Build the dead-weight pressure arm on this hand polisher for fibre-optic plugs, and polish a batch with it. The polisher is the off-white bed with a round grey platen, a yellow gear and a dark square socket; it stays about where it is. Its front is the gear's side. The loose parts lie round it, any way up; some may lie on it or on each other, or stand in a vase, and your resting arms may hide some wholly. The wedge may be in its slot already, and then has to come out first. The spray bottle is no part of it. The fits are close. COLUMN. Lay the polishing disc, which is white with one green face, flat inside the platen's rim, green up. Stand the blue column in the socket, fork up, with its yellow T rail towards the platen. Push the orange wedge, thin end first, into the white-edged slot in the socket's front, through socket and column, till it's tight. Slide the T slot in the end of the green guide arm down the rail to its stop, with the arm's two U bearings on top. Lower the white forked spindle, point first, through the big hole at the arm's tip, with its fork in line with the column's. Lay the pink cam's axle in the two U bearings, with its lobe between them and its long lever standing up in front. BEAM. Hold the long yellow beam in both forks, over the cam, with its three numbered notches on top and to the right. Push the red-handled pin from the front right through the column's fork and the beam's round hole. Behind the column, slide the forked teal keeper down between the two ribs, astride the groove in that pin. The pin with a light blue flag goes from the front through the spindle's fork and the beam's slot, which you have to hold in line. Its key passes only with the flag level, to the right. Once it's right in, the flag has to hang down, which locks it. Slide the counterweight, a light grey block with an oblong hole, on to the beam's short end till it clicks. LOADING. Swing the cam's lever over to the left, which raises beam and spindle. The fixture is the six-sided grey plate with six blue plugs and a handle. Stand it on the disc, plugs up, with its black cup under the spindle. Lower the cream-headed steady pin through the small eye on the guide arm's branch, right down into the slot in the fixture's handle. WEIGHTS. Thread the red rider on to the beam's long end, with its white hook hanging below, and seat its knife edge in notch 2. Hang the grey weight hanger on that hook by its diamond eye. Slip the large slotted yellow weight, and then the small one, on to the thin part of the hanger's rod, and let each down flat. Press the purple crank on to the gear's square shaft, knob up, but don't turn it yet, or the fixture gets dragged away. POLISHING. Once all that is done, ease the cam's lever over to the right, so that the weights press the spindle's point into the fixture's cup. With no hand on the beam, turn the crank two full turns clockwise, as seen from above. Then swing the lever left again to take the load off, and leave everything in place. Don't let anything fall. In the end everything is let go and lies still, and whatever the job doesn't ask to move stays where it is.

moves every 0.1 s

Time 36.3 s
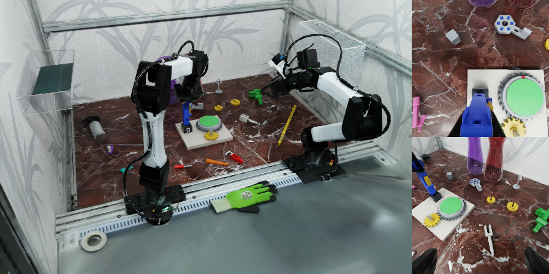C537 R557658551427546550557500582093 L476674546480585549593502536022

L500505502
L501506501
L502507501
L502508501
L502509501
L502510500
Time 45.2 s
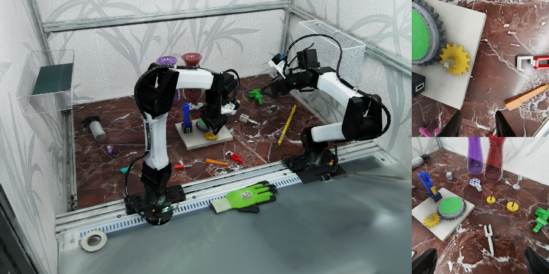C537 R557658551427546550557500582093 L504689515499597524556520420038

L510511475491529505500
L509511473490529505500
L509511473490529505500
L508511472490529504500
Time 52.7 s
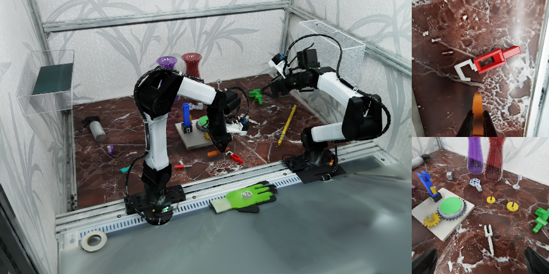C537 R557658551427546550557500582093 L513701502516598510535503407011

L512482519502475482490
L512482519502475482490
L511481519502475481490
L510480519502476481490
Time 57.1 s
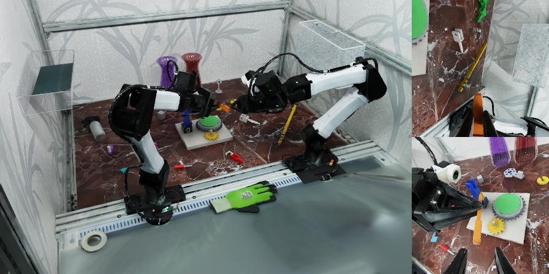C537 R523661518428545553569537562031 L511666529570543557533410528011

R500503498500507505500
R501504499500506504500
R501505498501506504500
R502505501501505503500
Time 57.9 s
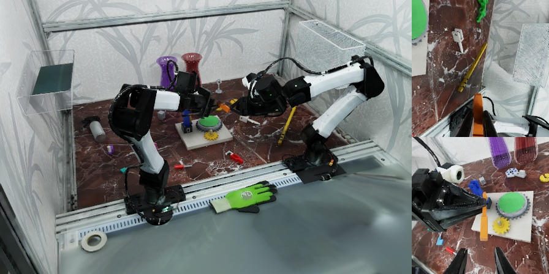C537 R522661516428542555569542559031 L511666529570543557533410527011

R503504504502503500500
R503503503502503500500
R502502502
hold
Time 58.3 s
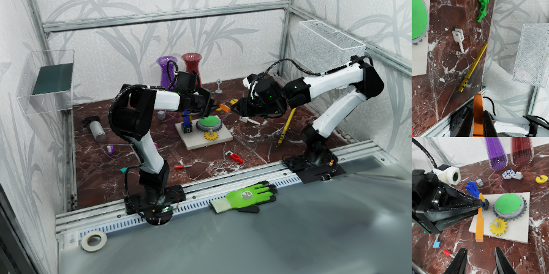C537 R523662516429541557570541558031 L510666529570543557533410527011

hold
hold
hold
hold
R496503503
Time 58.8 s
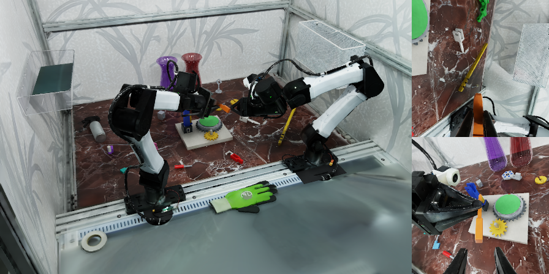C537 R523662516429540558571541558031 L510666529570543557533410528011

R492504507
R489506509499500499500
R487505509
R489502504
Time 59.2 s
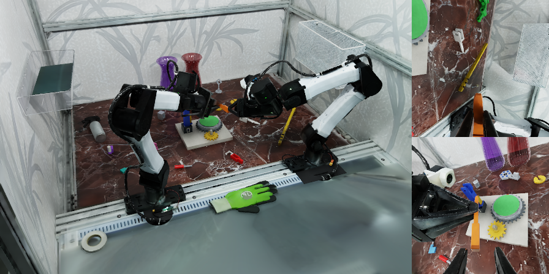C537 R521664519431541560573541556031 L510666529570543557533410528011

R490500503
R490500503
R492500502
R492501502500498499500
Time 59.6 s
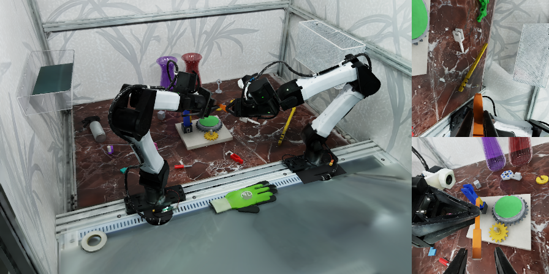C537 R518665520431541559572541556031 L510666529570543557533410528011

R492501502
R493501503
R492499503
R491498504
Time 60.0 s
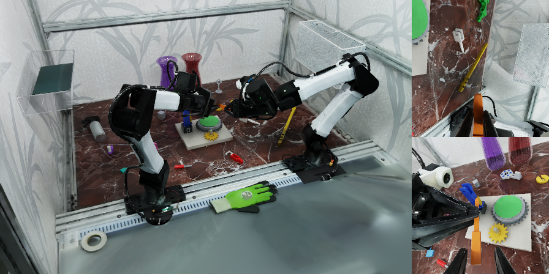C537 R517666521432542560573540555031 L510666529570543557533410528011

R491498503
R493497502
R495496500
R496495500
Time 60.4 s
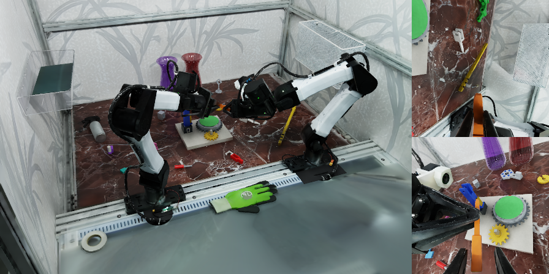C537 R516667522431542559573540555031 L510666529570543557533410528011

R496496500
R497496500500498500469
R497496500500499500469
R498497500500499500489
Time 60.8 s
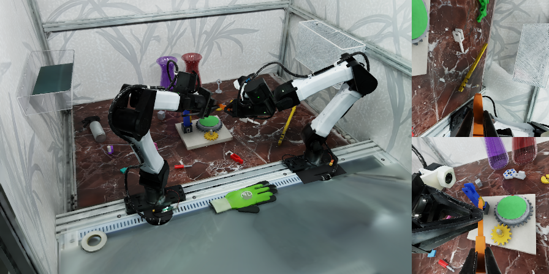C537 R515666521430542558572541556010 L510666529570543557533410527011

R500498501500500500491
R500497501500500500491
R500498501500500500491
R500498501
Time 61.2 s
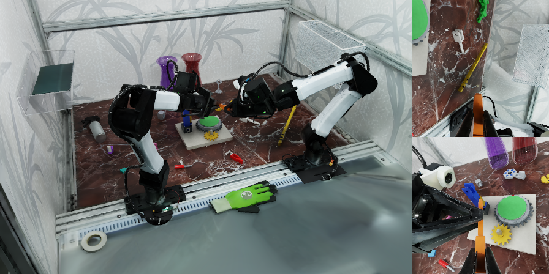C537 R515666521430542558571541557010 L510666529570543557533410528011

hold
hold
hold
R500500499 L501501500500501500516
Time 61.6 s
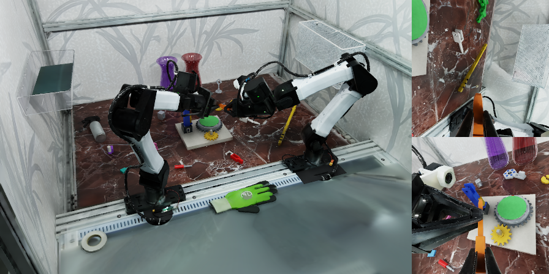C537 R515666522430542558572541557010 L510666529570543557533410527011

R500501499 L500501500500500500516
L493496494500500500513
L485492488
L479488482
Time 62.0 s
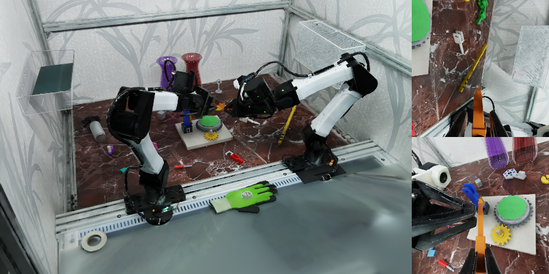C537 R515666522430542558572541557010 L507664528569542559532409527026

L478487479
L476495485503502506500
L473503492507503512500
L471507497511504517500
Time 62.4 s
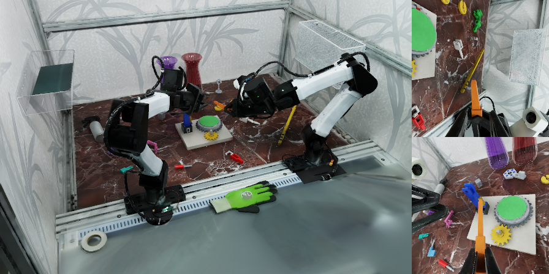C537 R515666522430542558572541557010 L499659525567540563535409522026

L471507498514505520500
L472504496515506521500
L472502495516506522500
L472502495516506523500
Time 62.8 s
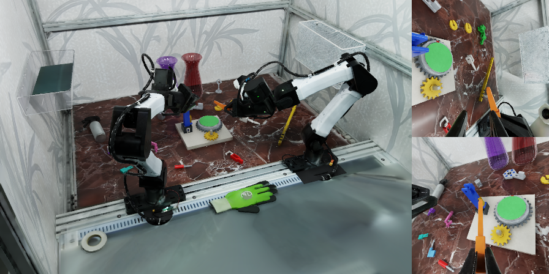C537 R515666522430542558572541557010 L489660526559543568553415508026

L473503494515506523500
R487509500500503495491 L475504493514506522500
R475517501501506491491 L477505493512506521500
R472516501501507490491 L484504493509506517500
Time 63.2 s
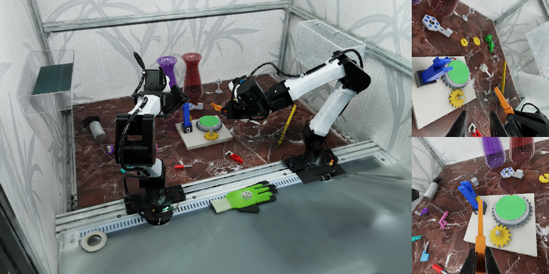C537 R510671522436546561576535554010 L478659525550544575572431493026

R472518500501508490491 L486503494508506517500
R475516500502509492491 L486503493508506517500
R474519501503509491491 L485502493508505516500
R477528500504509489491 L485501493508505516500
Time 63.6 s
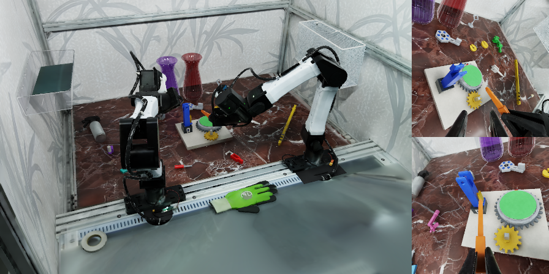C537 R500678522445551566583526549010 L472659523544545577582445485026

R480530500505509489491 L486502492508506516500
R480531500506509489491 L486503492507505516500
R482533499507509489491 L486503491506505516500
R484535499507508490491 L487503491506506516500
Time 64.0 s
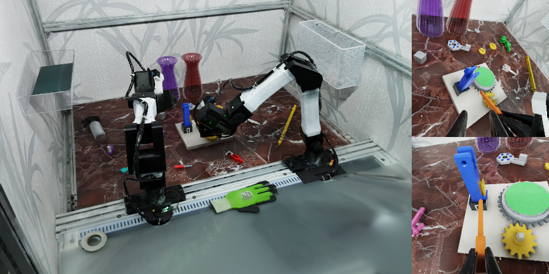C537 R491689521456553573589515543010 L466659522538546580590461480026

R487535499508508490491 L487503492506506516500
R495523500506506492491 L493503494504505511500
R496519505506505493491 L494503493503505511500
R497516509506505494491 L495503493503505510500
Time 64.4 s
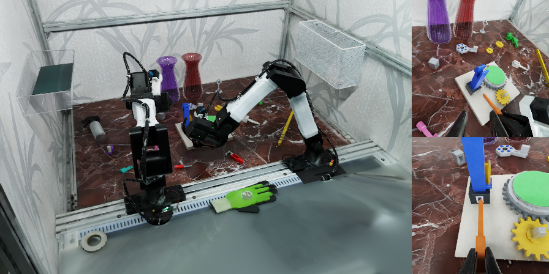C537 R487698521463552577592507539010 L462659520534546582594475476026

R495518511506505494491 L493503493503504510500
R496519510505504493491 L495502494503504509500
R498515510504503494491 L497503494502504507500
R500509510504503496491 L499503496501504504500
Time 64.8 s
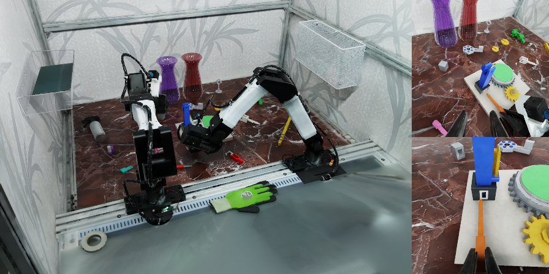C537 R484704522466551579592503538010 L459659519530546583595486473026

R502504508504503496491 L498503495501503505500
R503502506503502497491 L497502495501503506500
R503501505503502497491 L496502494501503507500
R504501505502501496491 L495502494502503508500
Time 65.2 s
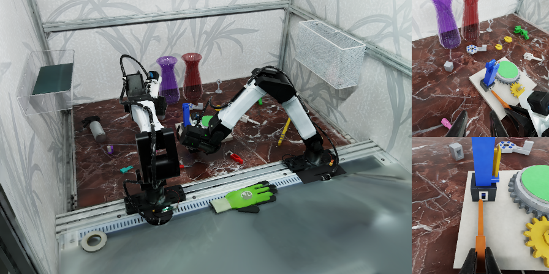C537 R484704523467550580593502537010 L457659518528547584596492472026

R504501505502501496491 L495502494502503508500
R504502505502501496491 L496502495502503506500
R504502504502501497491 L499502496500503503500
R504502503502501497491 L502503497499503501500
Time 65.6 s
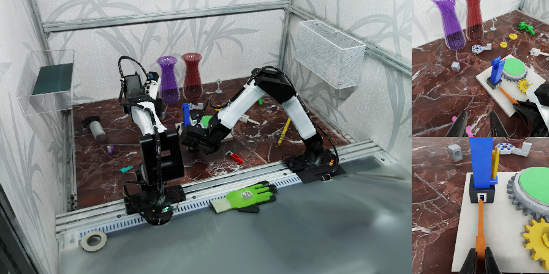C537 R484704523468550581593502536010 L455659516525546585596501472026

R503502502501501497491 L504502498499503499500
R502501501 L504501499499503498500
L504501499499502498500
L503501499499502498500
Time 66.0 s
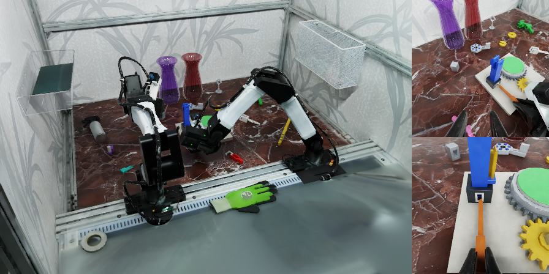C537 R485705524470550581593498536010 L455660516526547584595502470026

L503500499
hold
hold
hold
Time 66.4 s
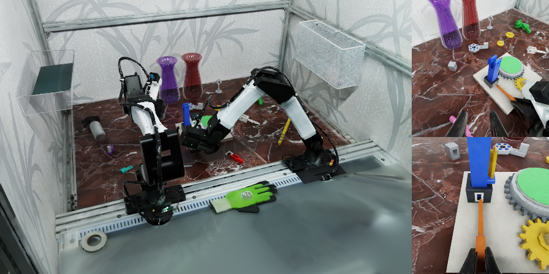C537 R485705524470550581593498536010 L456660516527547584595501469026

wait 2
R499500500
R498501500
R497500501499500502491
R497501501
R497501501
R496501501
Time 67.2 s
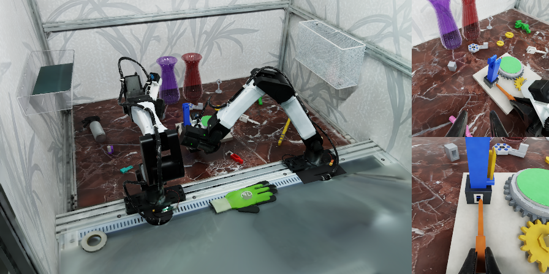C537 R485705524470550582594499535010 L456660516527547584595501469026

R496501501
R496501502
R495501502
R495502501
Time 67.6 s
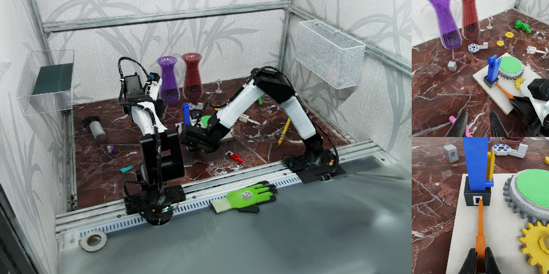C537 R485704525470549582594499535010 L456660516527547584595501469026

R495501501
R496501501
R496502501
R496502501
R496502501
R496502500
R496501500
R496501501
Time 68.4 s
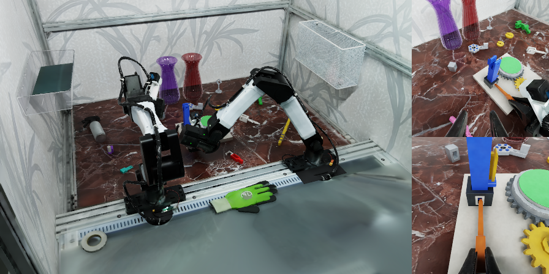C537 R484705526469549581594500535010 L456660516527547584595501469026

hold
R501501497
R502502496
R502502496
R502501496
R502501497
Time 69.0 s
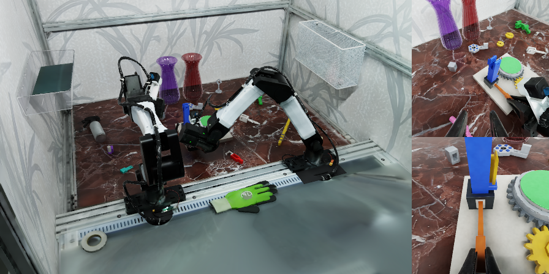C537 R483705526469549581594501535010 L456660516527547584595501469026

R502501498
R502501499
R502500500
hold
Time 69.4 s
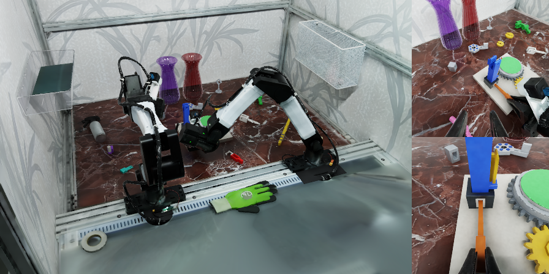C537 R483705526469550581594501535010 L456660516527547584595501469026

R501500503
R499500505
R499500505500500500491
R498500504
R498500505
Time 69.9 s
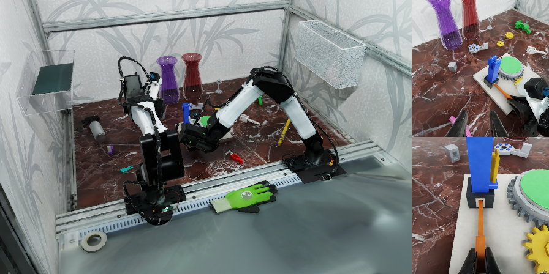C537 R483705526469550581593500536010 L456660516527547584595501469026

R498500505
R498500505
R498500504
R498499504
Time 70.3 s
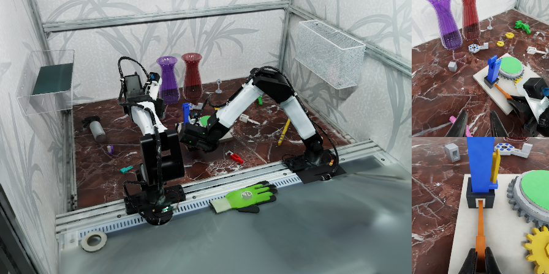C537 R483705526469550581593499536010 L456660516527547584595501469026

R497499504
R498499504
R498499503
R498499502
hold
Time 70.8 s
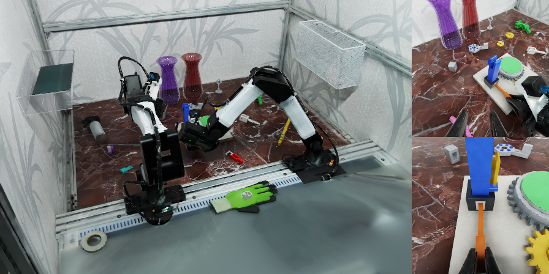C537 R483705527469550581593500536010 L456660516527547584595501469026

hold
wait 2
R499501503
R498501506
R497501508
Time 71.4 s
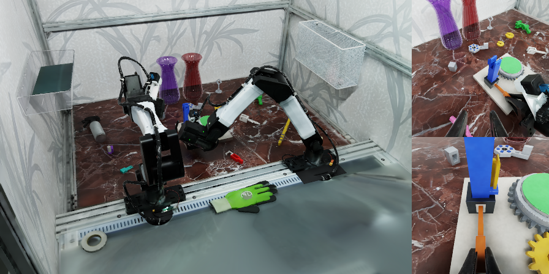C537 R482705529469550581593501535010 L456660516527547584595501469026

R496502509
R496503509
R496503510
R495502510
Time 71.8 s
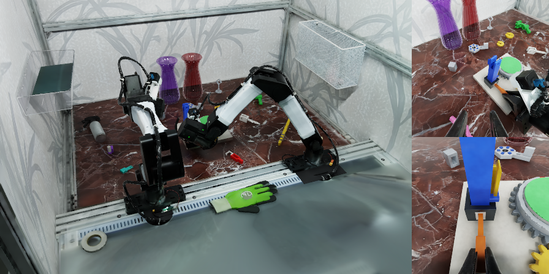C537 R481705532468550581593501536010 L456660516527547584595501469026

R495502510
R496501507
R496501507
R496501508
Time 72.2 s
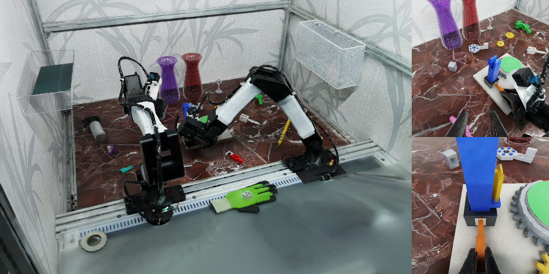C537 R480705534468550581593501536010 L456660516527547584595501469026

R496501508
R496501507
R497501506
R497501506
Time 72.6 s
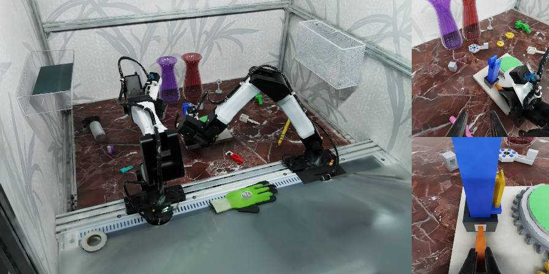C537 R480705535468550581593501536010 L456660516527547584595501469026

R497501505
R497501505
R497500504
R497500504
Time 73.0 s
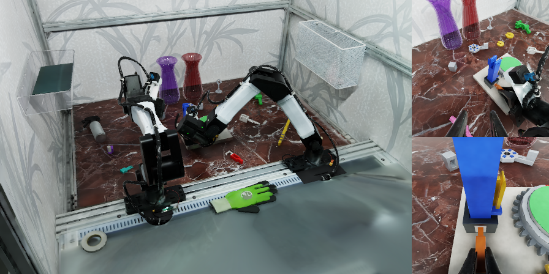C537 R480705536468550581593500536010 L456660516527547584595501469026

R497501504
R497501504
R497500503
R498500503
R498501503
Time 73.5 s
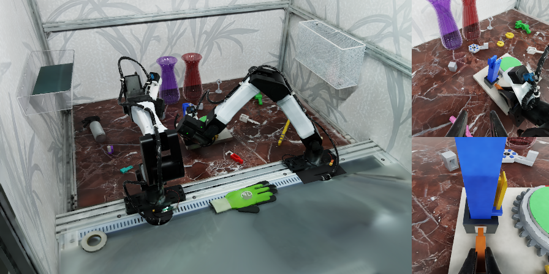C537 R480705536469550581593500536010 L456660516527547584595501469026

R498500503
R498500503
R498500503
R498500503
R498500503
R498500503
R498500503
R499501500
R500501498500500500491
R500501498500500500517
R500501499499500500517
R500501499499500500514
R500500496
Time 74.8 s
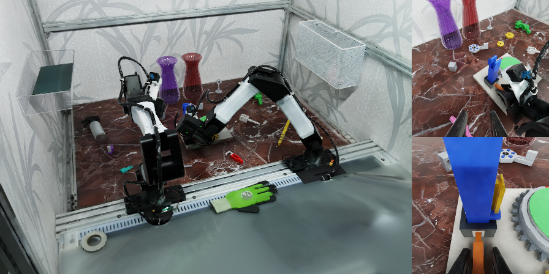C537 R480706537470550581594500535025 L456660516527547584595501469026

R500499493
R500500493
R502497489
R503495488
R504494487
R504492487
